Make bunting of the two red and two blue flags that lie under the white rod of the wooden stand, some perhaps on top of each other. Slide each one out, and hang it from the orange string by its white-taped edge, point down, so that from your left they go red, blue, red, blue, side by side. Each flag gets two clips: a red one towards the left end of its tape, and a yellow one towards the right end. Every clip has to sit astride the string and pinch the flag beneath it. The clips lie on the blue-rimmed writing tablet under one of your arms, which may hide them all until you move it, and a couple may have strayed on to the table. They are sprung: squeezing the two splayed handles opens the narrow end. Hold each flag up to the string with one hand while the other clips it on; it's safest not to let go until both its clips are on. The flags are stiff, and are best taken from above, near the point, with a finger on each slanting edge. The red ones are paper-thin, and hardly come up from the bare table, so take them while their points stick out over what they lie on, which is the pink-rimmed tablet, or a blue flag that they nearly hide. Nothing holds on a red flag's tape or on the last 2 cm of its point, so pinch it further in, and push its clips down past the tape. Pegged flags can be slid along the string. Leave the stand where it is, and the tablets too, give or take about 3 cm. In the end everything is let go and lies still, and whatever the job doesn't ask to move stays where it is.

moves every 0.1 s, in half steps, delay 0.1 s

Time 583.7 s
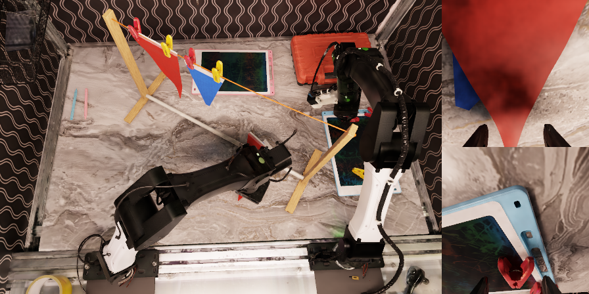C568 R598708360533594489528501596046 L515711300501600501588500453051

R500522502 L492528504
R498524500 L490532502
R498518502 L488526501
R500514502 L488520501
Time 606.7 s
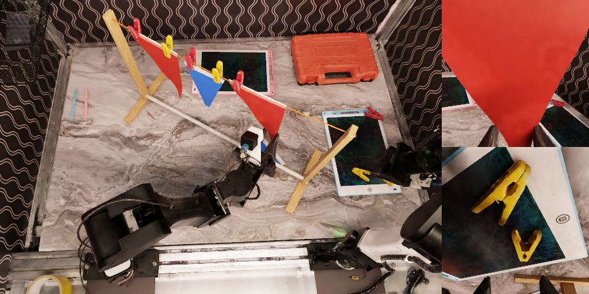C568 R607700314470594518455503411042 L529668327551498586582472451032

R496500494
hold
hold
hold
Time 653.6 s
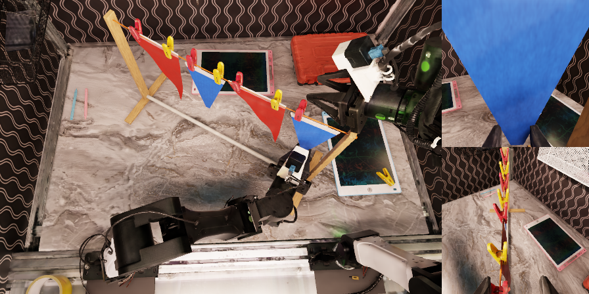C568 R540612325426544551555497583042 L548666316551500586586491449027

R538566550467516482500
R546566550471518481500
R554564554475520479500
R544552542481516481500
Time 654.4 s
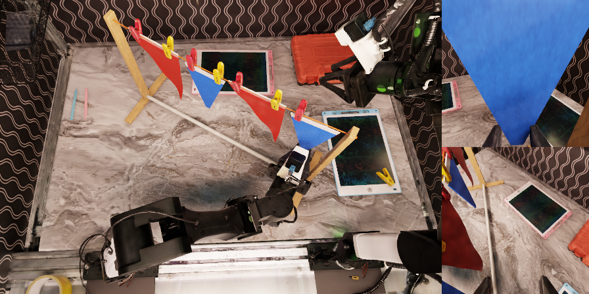C568 R552626341441564550568506573042 L548666316551500586586491449027

R551568522477514477500
R555572515477514477500
R565580515475514475500
R556574511477512479500
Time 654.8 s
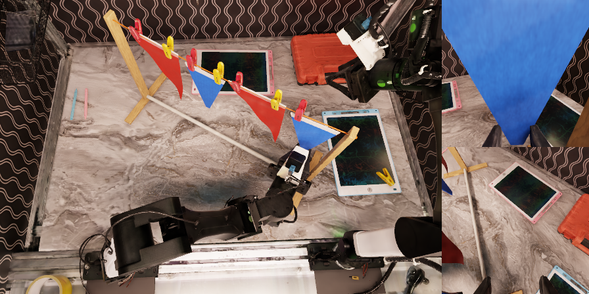C568 R559633345451572549574505567042 L548666316551500586586491449027

R556586505471510477500
R558592495469510477500
R566598493465510474500
R554586490469508479500
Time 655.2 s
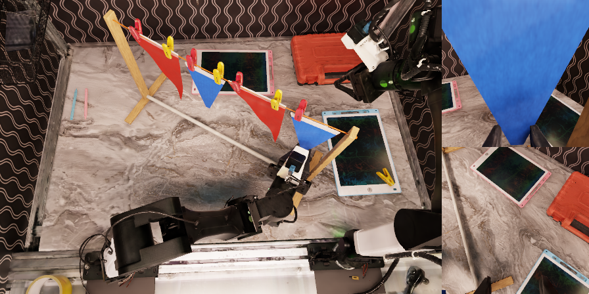C568 R569643348462581545579504561042 L548666316551500586586491449027

R555584484469506477500
R557586475467506476500
R567594469463508474500
R555582472467506478500
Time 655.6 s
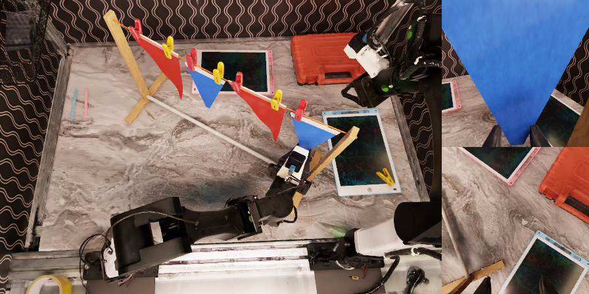C568 R575651347470587539581502558042 L548666316551500586586491449027

R556582466465504478500
R556582460465504476500
R564588451461504474500
R552576456465502480500
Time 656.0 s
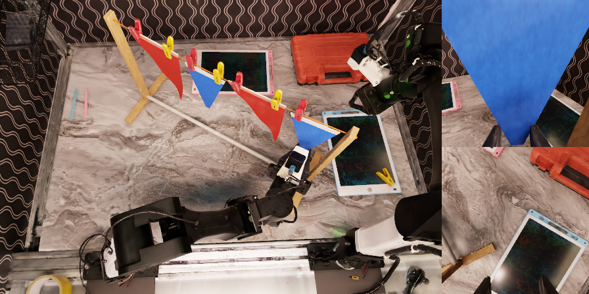C568 R583660344480593531584500555042 L548666316551500586586491449027

R554572452465502480505
R556574449463502478505
R563582439459502476500
R550568448465500480500
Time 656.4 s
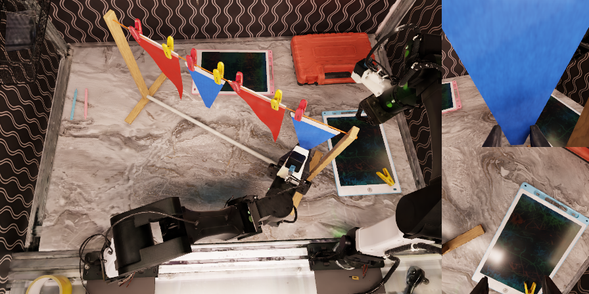C568 R591669340489597520585499552046 L548666316551500586586491449027

R553564444463500482500
R555564440463500480500
R563572431459500478500
R549560440463500482500
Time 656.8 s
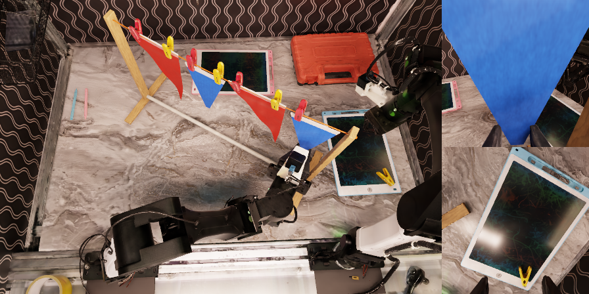C568 R599676335498600509586497550046 L548666316551500586586491449027

R549556440463498484500
R553554436461498482500
R562564423455500482500
R547552434461498486500
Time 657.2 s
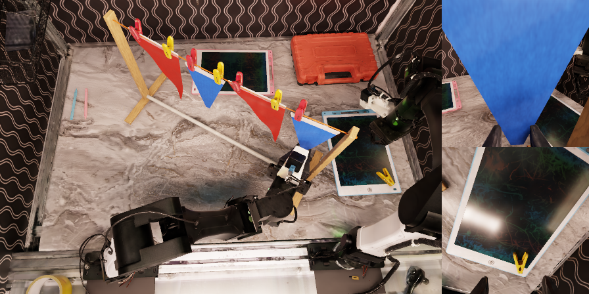C568 R606684329505600498587497549046 L548666316551500586586491449027

R543548438463498486500
R539544442465496486500
R539546440464498488500
R537544440464498490500
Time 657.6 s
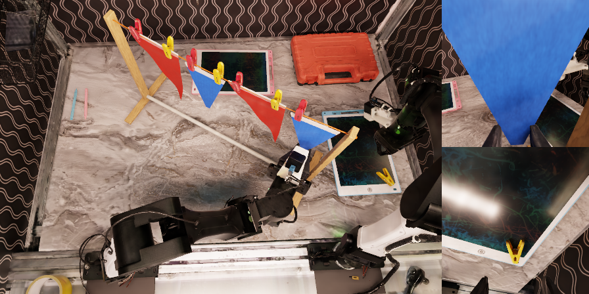C568 R612690323511598487588496548046 L548666316551500586586491449027

R526532451470498493500
R518530459474496495500
R512530462476496497500
R508534460476496499500
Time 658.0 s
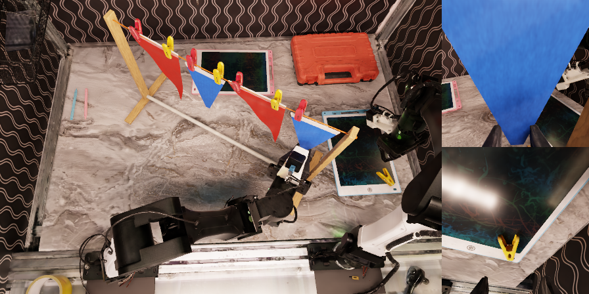C568 R616694320515597481588495547046 L548666316551500586586491449027

R508532460476496499500
R506530462476496499500
R508528464478496499500
R506528462478498499500
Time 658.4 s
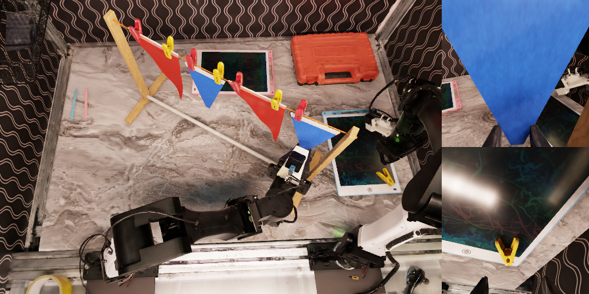C568 R617697319516597479588496547046 L548666316551500586586491449027

R506526462478498501500
R504520464478498501500
R502516466478496501500
R500512464478496501500
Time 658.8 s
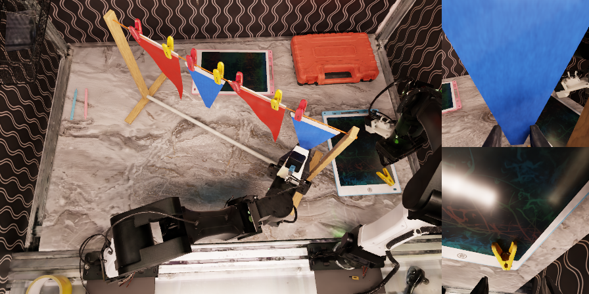C568 R618699319516596479588495547046 L548666316551500586586491449027

R500512464478496501500
R498512464478496501500
R498512464478496501500
R496508466480498503500
R495502474486498503500
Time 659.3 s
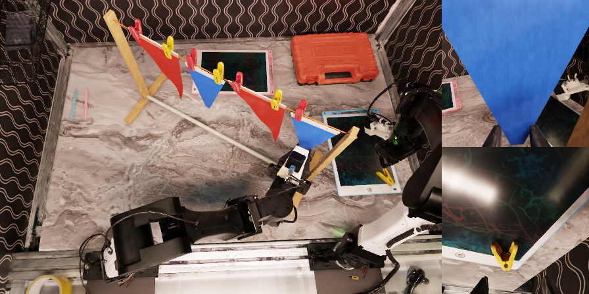C568 R618701317517595473588498548046 L548666316551500586586491449027

R497498482492498502500
R498498490
R500498494
hold
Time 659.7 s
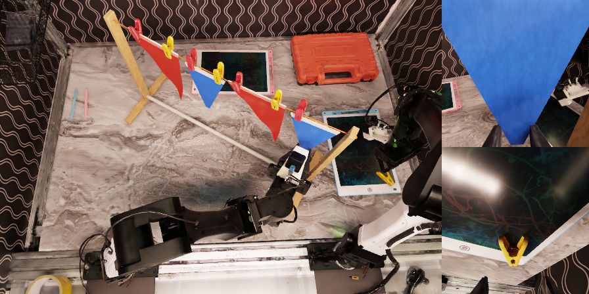C568 R618701314517594470587500549046 L548666316551500586586491449027

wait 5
R500498504
hold
hold
R500516502
R498530500
R498540500
R500534504
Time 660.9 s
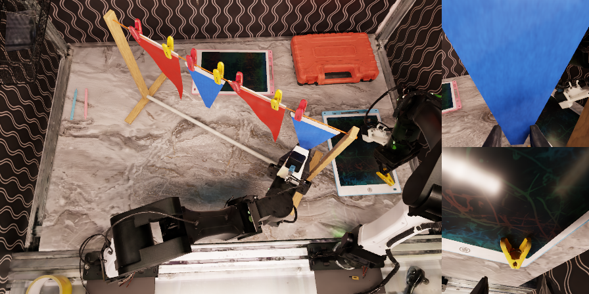C568 R618703313516594469587501549046 L548666316551500586586491449027

R504532508
R504532508
R502532506
R502532506
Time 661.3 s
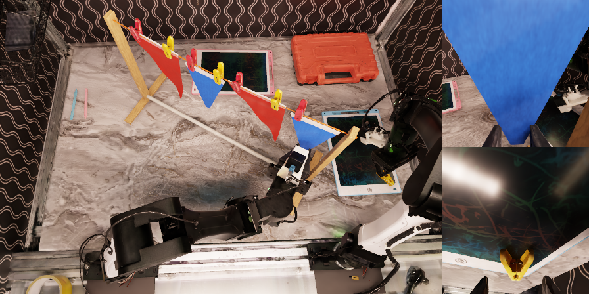C568 R618706313517594470587500549046 L548666316551500586586491449027

R502530506
R502532504
R500532504
R500526502
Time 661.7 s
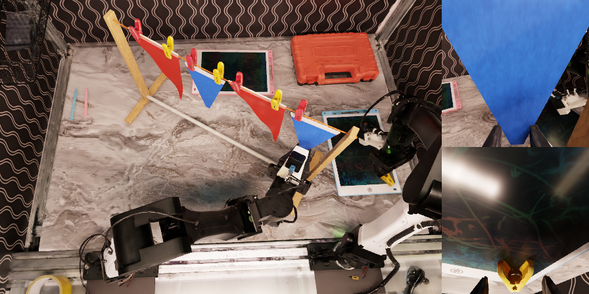C568 R618709313517594471587500549046 L548666316551500586586491449027

R500520504
R500516504
R500514502
R500514502
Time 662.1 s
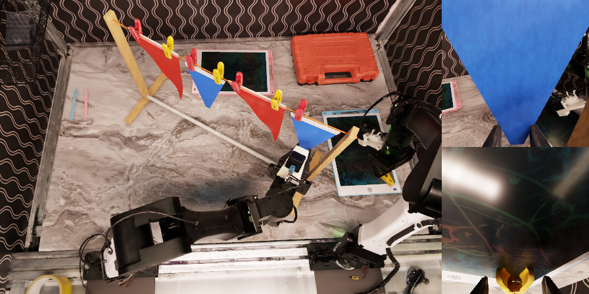C568 R618710313517594471587499549046 L548666316551500586586491449027

R500514502
R500512500
R500508500
hold
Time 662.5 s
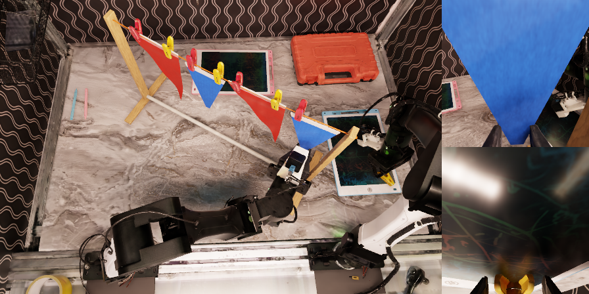C568 R618712314517594470587500549046 L548666316551500586586491449027

hold
hold
hold
R498500500500502500460
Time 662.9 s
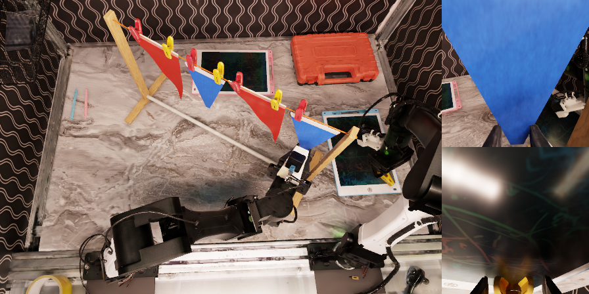C568 R618712314517594470587500549046 L548666316551500586586491449026

R498500500500502500460
R498500500500502500481
R498500500500502500493
R498500500500500500493
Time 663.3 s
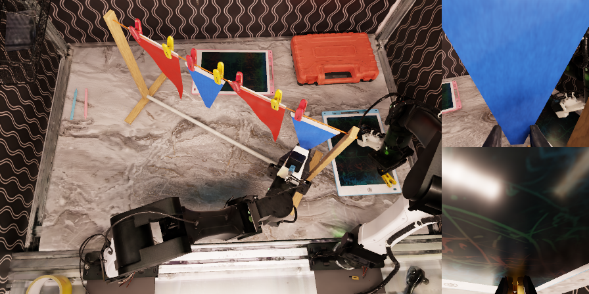C568 R618712314517594470587500549014 L548666316551500586586491449026

R498500500500500500493
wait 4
R492458506504500504490
R483414511508500506490
R462384532521498515490
R444368551535496522490
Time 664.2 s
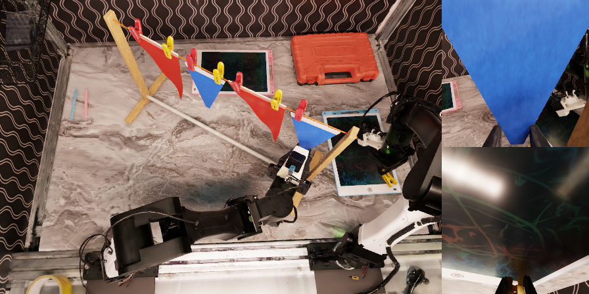C568 R617708314515594470587502549014 L548666316551500586586491449026

R423372557543494528490
R413382554542492534490
R410386552542492536490
R411384554544492536490
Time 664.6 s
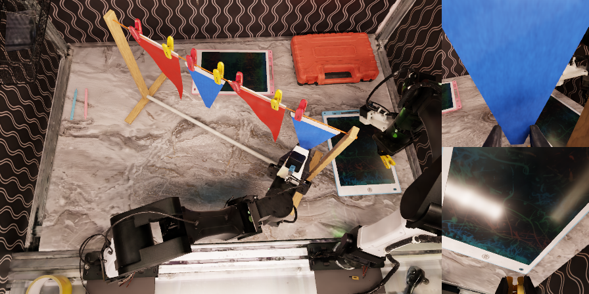C568 R608690324505599490586501552014 L548666316551500586586491449026

R412378552548492536490
R412374550550494536490
R412370546550492536490
R410366544550492538490
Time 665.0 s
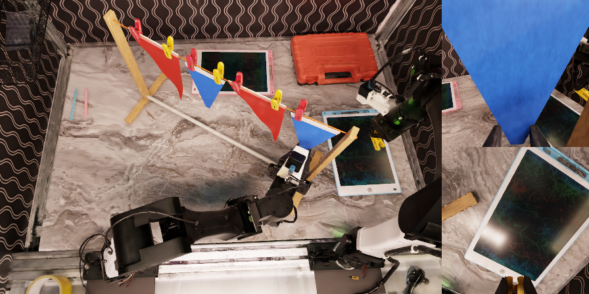C568 R596675331489599511583503556014 L548666316551500586586491449026

R412362540550490538490
R412360532552490538490
R413354522552488538490
R413350514552486540490
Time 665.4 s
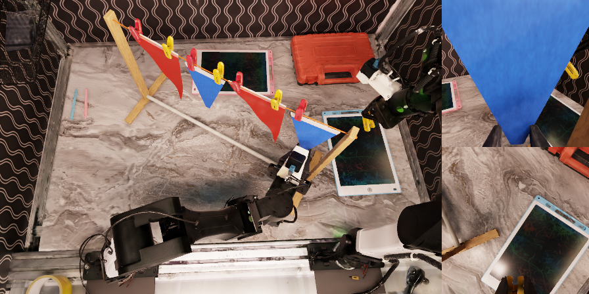C568 R584657337470590532580505560014 L548666316551500586586491449026

R416344504552484540490
R416344496552482540490
R415344480552480542490
R415340468552478542490
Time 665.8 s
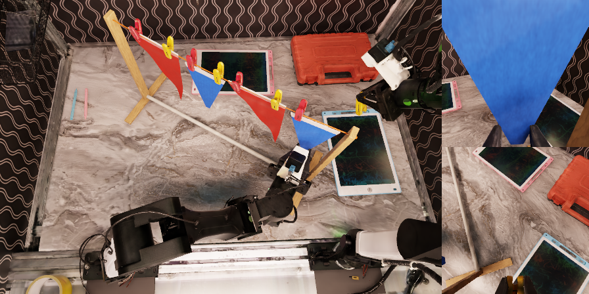C568 R574641338455577545575506566014 L548666316551500586586491449026

R418338452552476542490
R438372465543480530490
R438374455543478530490
R437374441541474532490
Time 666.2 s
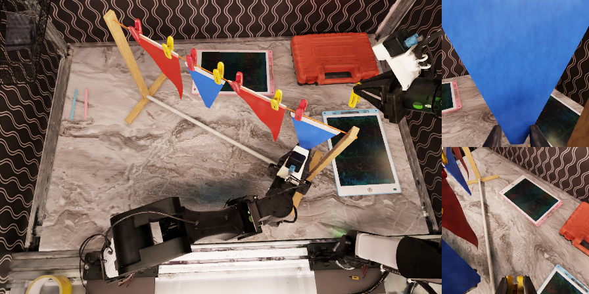C568 R564623332438558553568506573014 L548666316551500586586491449026

R430360421544470536490
R443382431541476528490
R447400426535476524490
R455420430529476519490
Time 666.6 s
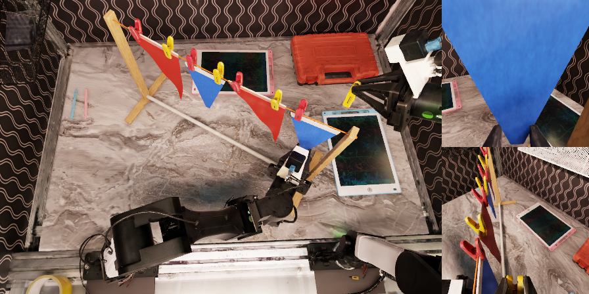C568 R557611323427544553561505579014 L548666316551500586586491449026

R463438442521480515490
R466466450514482505490
R470488455508484494490
R478492465508488492490
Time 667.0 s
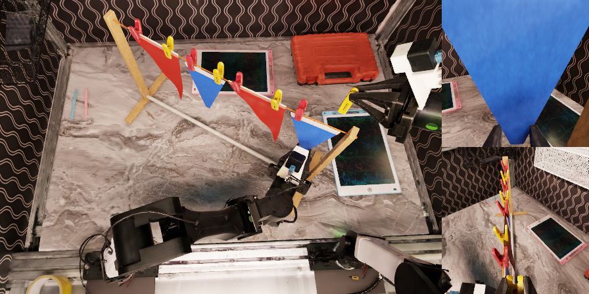C568 R553607317421538548554506584014 L548666316551500586586491449026

R487500475509494488490
R495502484511498484490
R497506488511498484490
R498506490511498484490
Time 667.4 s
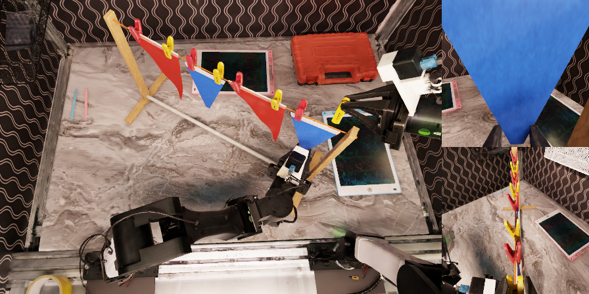C568 R550609314421542544551507586014 L548666316551500586586491449026

R500506492509498486490
R500506494509498486490
R500506496509498488490
R498506498509498488490
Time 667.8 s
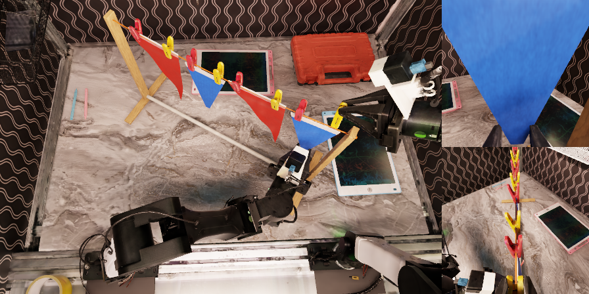C568 R550612313423547543551506586014 L548666316551500586586491449026

R500502498508498490490
R500496498510498494490
R500490500510498496490
R500488500512498497490
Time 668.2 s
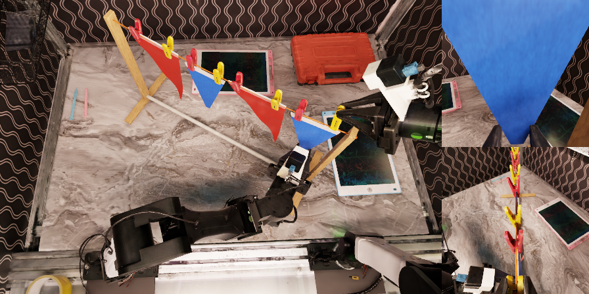C568 R550614313424550542551505586014 L548666316551500586586491449026

R500488500512498497490
R500486498512498497490
R498486498512498499490
R498486498510498498490
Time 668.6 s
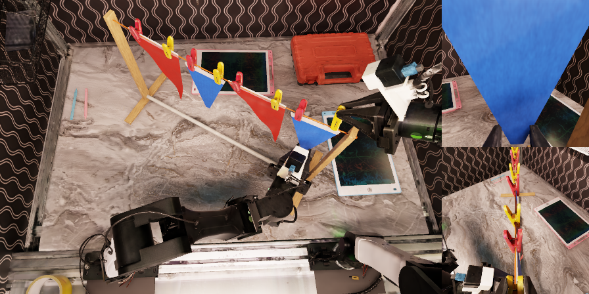C568 R550614313425551542551505586014 L548666316551500586586491449026

R498486498510500498490
R500488498508500500490
R500490500
R500494500
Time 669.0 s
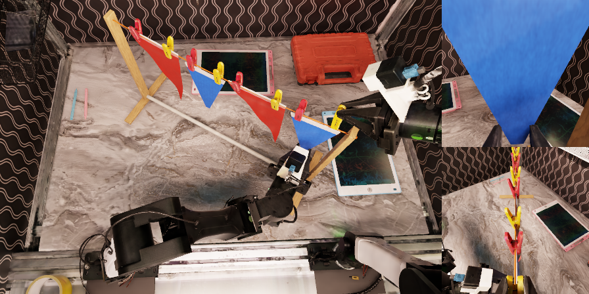C568 R550613313425550544551501586014 L548666316551500586586491449026

hold
hold
hold
hold
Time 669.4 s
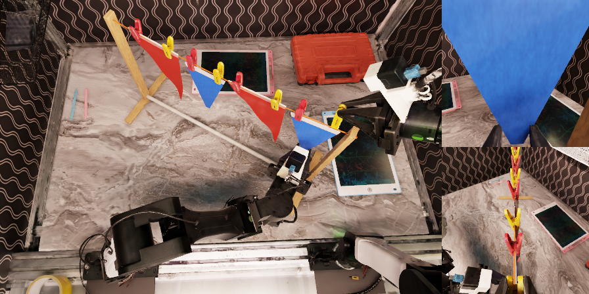C568 R550613313425549544551500586014 L548666316551500586586491449026

R500512498
R502522494
R500534494
R500538496
R500532500
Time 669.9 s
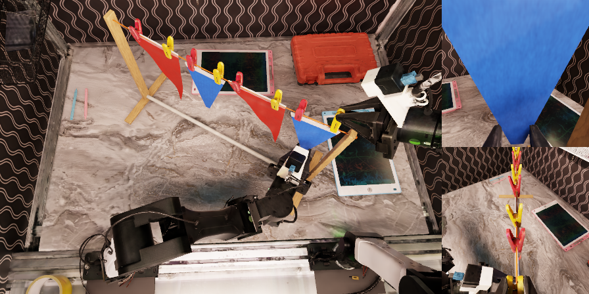C568 R550616312425549544551500586014 L548666316551500586586491449026

R500526504
R500524504
R500524504
R500520502
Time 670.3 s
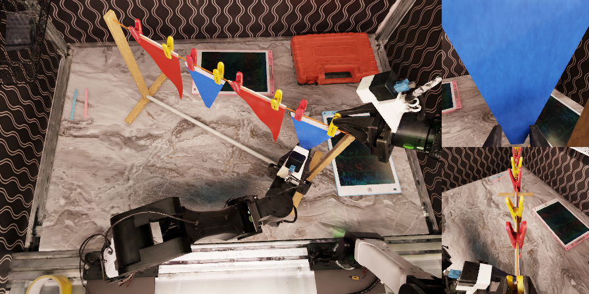C568 R550619312425549544551500586014 L548666316551500586586491449026

R500520502
R500522500
R500522500
R500518500
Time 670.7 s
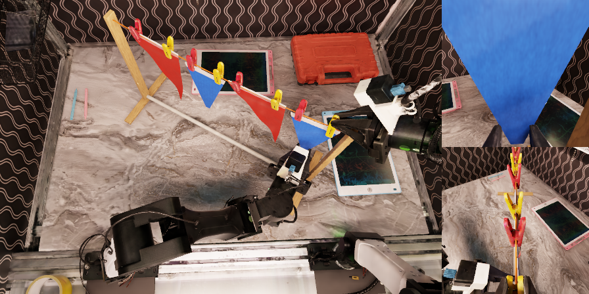C568 R550621312425549545551499586014 L548666316551500586586491449026

R500514498
R500514498
R500512496494500502490
R500512496494500502490
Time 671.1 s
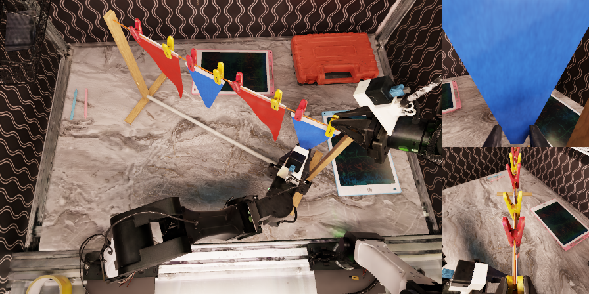C568 R550622313425548545551498586014 L548666316551500586586491449026

R500512496
R500512496494500500490
R500512498494500500490
R500512498494500500490
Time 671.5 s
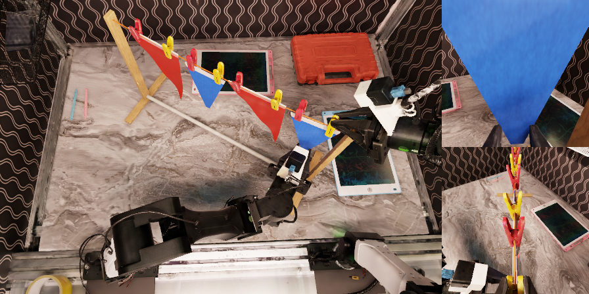C568 R550622313425547545551498586014 L548666316551500586586491449026

R500512498492500500490
R500512498492500500490
R500510498492500500490
R500508496
R500506496
R500506496
R500506496
R500506496
R500506496
R502506496
R502506496
R500506496
R500506496
R500502496
R500498496
R500498496496500500514
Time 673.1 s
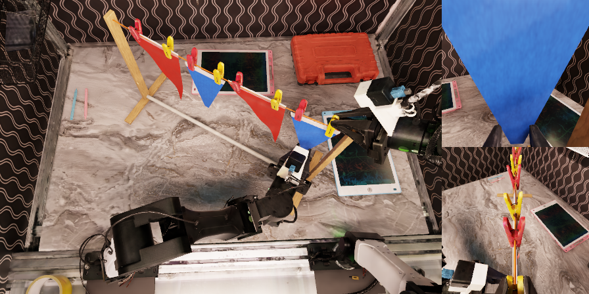C568 R550622313424547545550498586014 L548666316551500586586491449026

R502498496498502498507
R502498496
R502490504508500498500
R502492506506500498500
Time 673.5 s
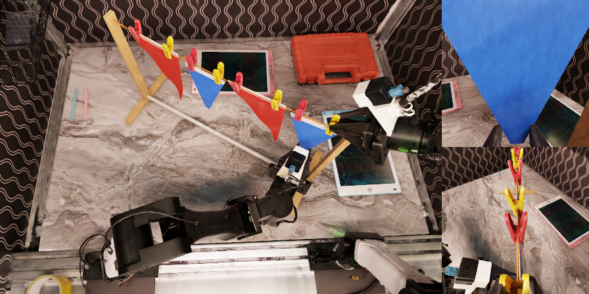C568 R550623312424549543550502586022 L548666316551500586586491449026

R502492506506500498500
R502490504506500498500
R502490504506502498521
R502492504506502498521
R502492508508502498511
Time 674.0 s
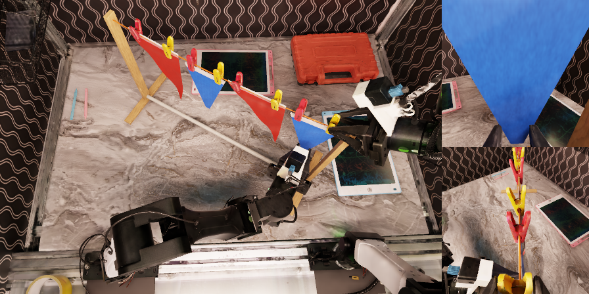C568 R550624311425551542550504586036 L548666316551500586586490449026

R499486512512500501500
R497484512514498503500
R498484510512498503500
R498486508510498502500
